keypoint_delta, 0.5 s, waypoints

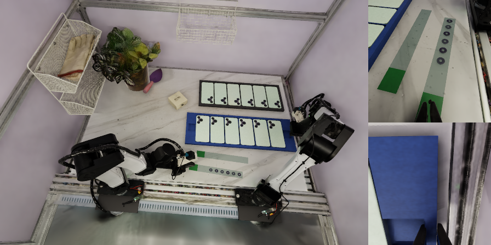R 586 898 447, 0 99 12, 100 1 -7, 11. L 57 879 273, 85 52 8, 9 -1 -100, 2. Camera 919, 2 87 49, 100 -2 0

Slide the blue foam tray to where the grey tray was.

R499502500486500503516500500 L500500500501499496500500505
